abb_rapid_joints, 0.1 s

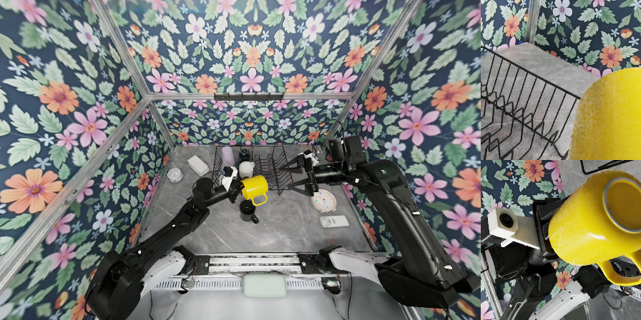R joints 18 73 94 -70 -49 57, 221 -101 371, 19 85 -50, -22 -46 -86, 94. L joints -31 64 34 23 30 -11, 272 44 251, 48 -87 -11, -84 -49 23, 7. Camera -48 64 801, 63 0 -77, -1 -100 0
T_ROB_R: MoveAbsJ [17.9,72.5,94.2,-69.7,-49.1,57.0], vmax, fine, tool0;
T_ROB_R: g_MoveTo 94.5;
T_ROB_L: MoveAbsJ [-30.6,63.8,34.0,23.3,30.4,-10.8], vmax, fine, tool0;
T_ROB_L: g_MoveTo 7.5;

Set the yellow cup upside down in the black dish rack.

T_ROB_R: MoveAbsJ [16.8,73.0,92.4,-66.1,-54.9,59.4], vmax, fine, tool0;
T_ROB_R: g_MoveTo 95.2;
T_ROB_L: MoveAbsJ [-30.0,63.8,33.8,37.9,33.1,-13.6], vmax, fine, tool0;
T_ROB_L: g_MoveTo 0.0;
